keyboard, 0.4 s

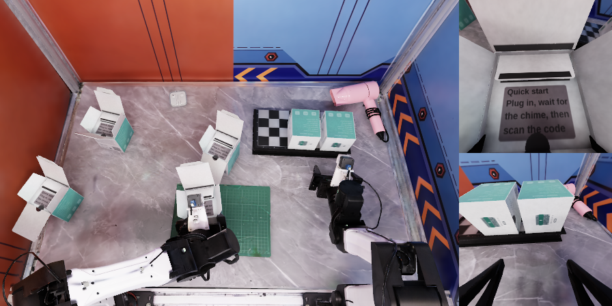R 305 880 366, 9 42 90, 99 3 -11, 94. L -77 848 215, 3 68 73, 99 -12 7, 81. Camera 950, -1 90 44, 100 1 0

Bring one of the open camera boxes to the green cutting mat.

L> d1 f2 x5
